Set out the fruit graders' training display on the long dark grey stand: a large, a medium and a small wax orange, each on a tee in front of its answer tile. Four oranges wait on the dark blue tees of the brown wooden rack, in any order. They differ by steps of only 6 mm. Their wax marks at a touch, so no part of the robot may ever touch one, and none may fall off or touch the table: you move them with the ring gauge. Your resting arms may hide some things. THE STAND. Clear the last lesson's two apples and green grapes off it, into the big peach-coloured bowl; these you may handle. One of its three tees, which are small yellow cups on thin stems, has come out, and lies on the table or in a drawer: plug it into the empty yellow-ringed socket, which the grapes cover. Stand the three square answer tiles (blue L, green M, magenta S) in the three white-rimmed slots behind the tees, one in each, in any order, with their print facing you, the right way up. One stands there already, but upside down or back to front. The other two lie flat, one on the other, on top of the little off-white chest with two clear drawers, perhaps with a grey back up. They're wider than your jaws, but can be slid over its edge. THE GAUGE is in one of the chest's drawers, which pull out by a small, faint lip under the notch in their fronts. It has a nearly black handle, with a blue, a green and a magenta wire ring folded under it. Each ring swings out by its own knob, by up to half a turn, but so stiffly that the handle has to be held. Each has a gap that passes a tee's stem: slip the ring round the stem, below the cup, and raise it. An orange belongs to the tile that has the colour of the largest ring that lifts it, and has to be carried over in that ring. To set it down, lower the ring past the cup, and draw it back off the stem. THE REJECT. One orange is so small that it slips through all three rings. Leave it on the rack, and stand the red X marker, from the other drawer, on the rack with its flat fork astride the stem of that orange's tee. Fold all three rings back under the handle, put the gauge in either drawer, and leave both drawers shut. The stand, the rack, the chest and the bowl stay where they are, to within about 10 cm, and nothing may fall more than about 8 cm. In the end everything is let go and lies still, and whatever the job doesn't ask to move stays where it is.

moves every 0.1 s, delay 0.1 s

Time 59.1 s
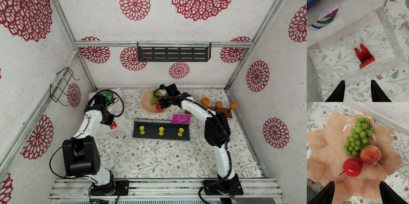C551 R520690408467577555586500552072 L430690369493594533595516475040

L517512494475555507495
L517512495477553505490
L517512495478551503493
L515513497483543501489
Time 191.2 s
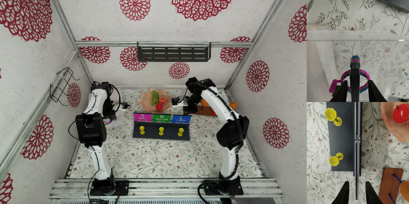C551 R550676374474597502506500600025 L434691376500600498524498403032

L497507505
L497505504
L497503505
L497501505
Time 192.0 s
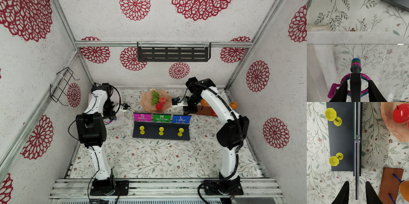C551 R550676374474597502506500600025 L434693377500600499524499403032

L498500502501499500492
L498500501500500500484
L499500501500500500484
L500500501500500500487
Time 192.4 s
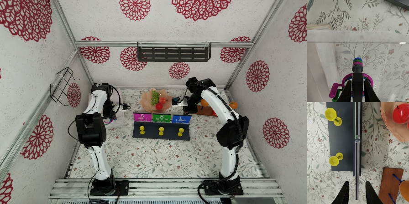C551 R550676374474597502506500600025 L434693377500600500524500403020

L500500501500500500490
L500500501500500500494
L500500501500500500494
L500500501500500500494
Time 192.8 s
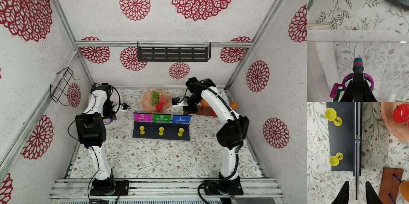C551 R550676374474597502506500600025 L433693377500600500524500403014

hold
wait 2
L500495500500500500487
L500490499
R500499500 L500477497501499501490
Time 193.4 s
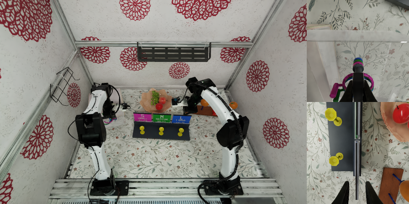C551 R550676374474597502506500600025 L433692378500600500524500403014

R499498500 L500467493501498501490
R495494503504498501500 L501452493508493504490
R492491505507497501500 L501440494514487506490
R485487506512494502500 L505432492523477507490
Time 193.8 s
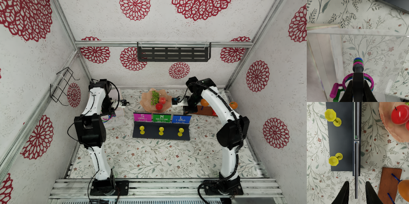C551 R550675374474597503505499600025 L433683379499600506527506404014

R480481507518491502500 L506429492530470508490
R472476502523487503500 L514437486535465503490
R468473496526485503500 L517447483537462497490
R467472494527485504500 L519457485539460489490
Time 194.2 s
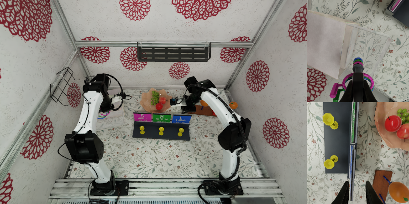C551 R545672375473595512498487599025 L437661373490594533549534419014

R467474496528486505500 L519460490541460483490
R468476497529486506500 L521464493542462476490
R468477496529487506500 L522465495542464471490
R468476494530487507500 L524467495541466465490
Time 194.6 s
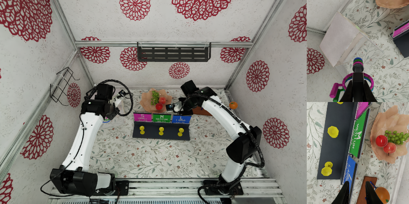C551 R537667370467590528484465592025 L445650363488579560577546455014

R468474492531487508500 L525468496540468461490
R469472489531488510500 L526471496538470456490
R470471488531488511500 L527473496536472453490
R472469486532489512505 L527475496534474449490
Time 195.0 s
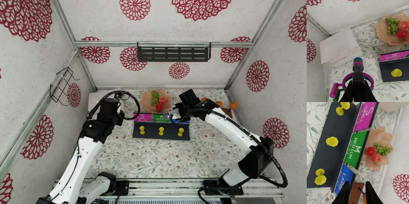C551 R530664363458580543474444579025 L455645356495559580597523489014

R474468484532490513505 L528477495532476446490
R477467481532490514506 L528479494530478443490
R478465479531491515500 L529479493528480440490
R482463477531491516505 L529480493525482438490
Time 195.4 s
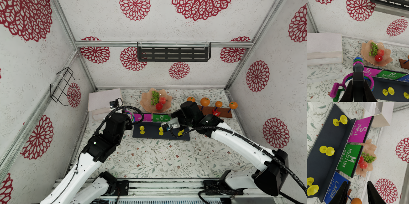C551 R525661356448567553471427562031 L465644352504542591599483504014

R484462474531492517500 L529481492522484436490
R489462471530492519505 L530484491519486434490
R492462469530493520500 L531487490516488432490
R498462467529494521505 L532491488513490433490
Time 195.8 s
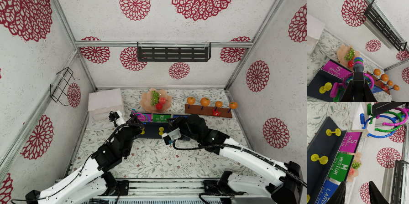C551 R521657344434544561474411537037 L480644346514520597571429504014

R501462465528494523500 L532493487510492433490
R505466466525495522500 L529500488506494442490
R508471467522495521500 L525505488504495451490
R508476473518496519500 L515504491502496464490
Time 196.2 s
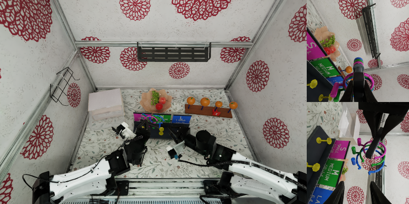C551 R522653332424521561485402515041 L493647341520506598526403501014

R508480478514497516500 L509504493502496475490
R502481488511499513500 L500498496502496482490
R497481495508499511500 L497498498502496488490
R493483502506500509500 L496500499501496492490
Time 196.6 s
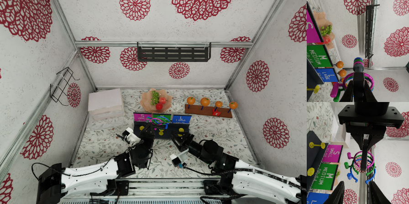C551 R523652326420508559494400504041 L498649339521502598505400501014

R491487506504501508500 L496500499501497495490
R491489507504501507500 L497502499501497496490
R492487507504501507500 L497502498501497497490
R495482503504500508500 L498502499500498498490
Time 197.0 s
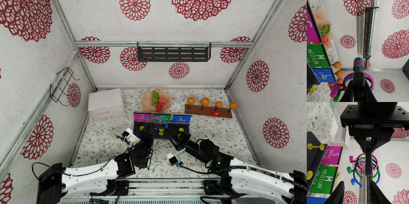C551 R520654327420508559493400504041 L497648339520501598502400501014

R498479501504500508500 L498501499
R500476500504500509500
R501476500504501508500
R501477500504501508500
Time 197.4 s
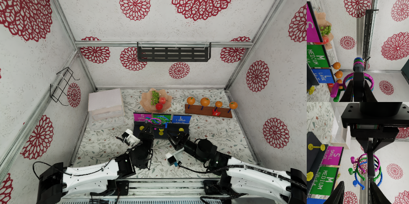C551 R519655328420508559492400504041 L497649339518500598500400500014

R501478500504501508500
R501480500504500508500
R501484500503500506500
R501488500502500505500
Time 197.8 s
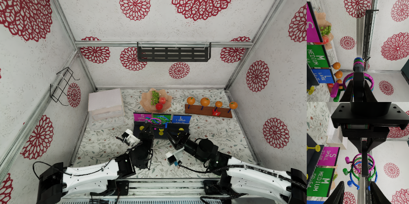C551 R519651328419504559497400502041 L497649339518500598500400500014

R501494500
hold
hold
R500503500
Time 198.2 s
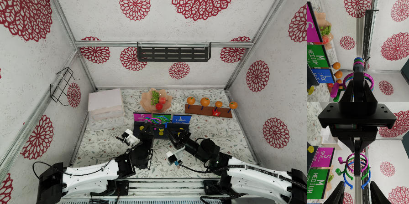C551 R519648328419499559500400499041 L497649339518500598499400500014

R500503500
R500503500
R500503500
R500503500
R500503500
